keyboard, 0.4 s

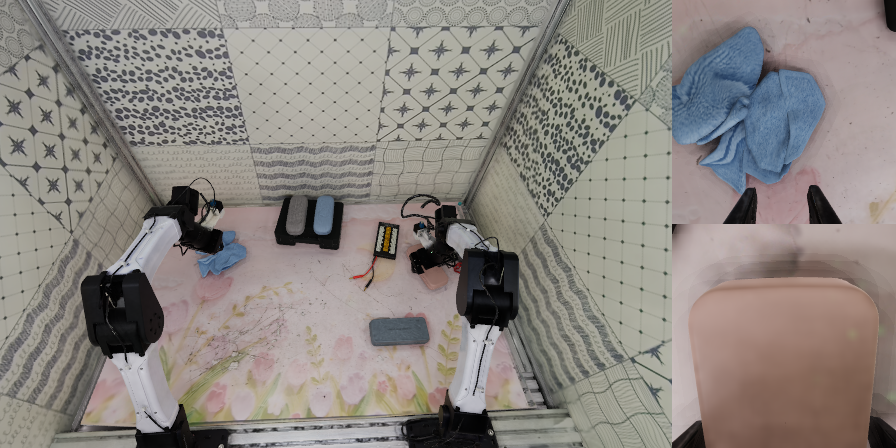R 299 877 548, -8 98 18, 93 0 37, 91. L -351 776 548, 11 93 35, 96 -1 -26, 30. Camera 898, 1 77 63, 100 -1 0

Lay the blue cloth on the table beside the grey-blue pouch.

L> a19 f8 w12 q4 x1
